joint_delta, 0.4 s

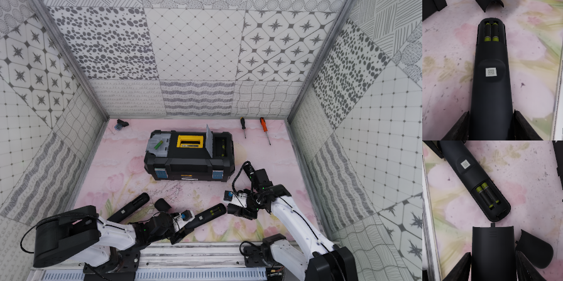R joints 13 60 35 -51 -25 -62, 169 -189 86, 10 47 -88, 98 -20 0, 49. L joints -67 86 11 37 -1 1, 125 19 18, 31 -72 -62, -91 -41 1, 46. Camera -86 -51 896, 60 -4 -80, -3 -100 2

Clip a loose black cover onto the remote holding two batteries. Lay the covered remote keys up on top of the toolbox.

R471628644345446208480 L519578505595570557484
